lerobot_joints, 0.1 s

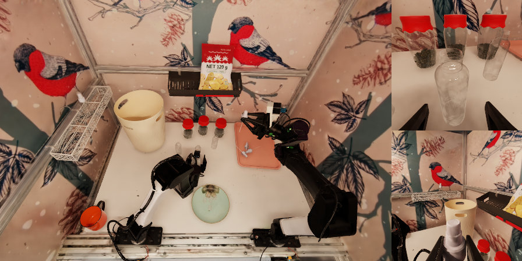R joints 5 79 60 46 -63 23, 341 -126 435, 33 92 20, 94 -34 0, 25. L joints -43 132 43 80 -34 -4, 406 47 47, 97 -16 -15, -17 -99 -3, 66. Camera -153 78 916, 66 -1 -75, 1 -100 3
{"right_j1.pos": 4.9, "right_j2.pos": 79.0, "right_j3.pos": 59.5, "right_j4.pos": 46.2, "right_j5.pos": -63.4, "right_j6.pos": 23.3, "right_grip.pos": 27, "left_j1.pos": -43.3, "left_j2.pos": 132.1, "left_j3.pos": 42.7, "left_j4.pos": 80.2, "left_j5.pos": -33.6, "left_j6.pos": -3.9, "left_grip.pos": 70}

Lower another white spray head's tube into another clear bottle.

{"right_j1.pos": 4.9, "right_j2.pos": 79.0, "right_j3.pos": 59.5, "right_j4.pos": 46.2, "right_j5.pos": -63.4, "right_j6.pos": 23.3, "right_grip.pos": 11, "left_j1.pos": -42.5, "left_j2.pos": 135.0, "left_j3.pos": 45.0, "left_j4.pos": 85.3, "left_j5.pos": -34.5, "left_j6.pos": -2.1, "left_grip.pos": 71}
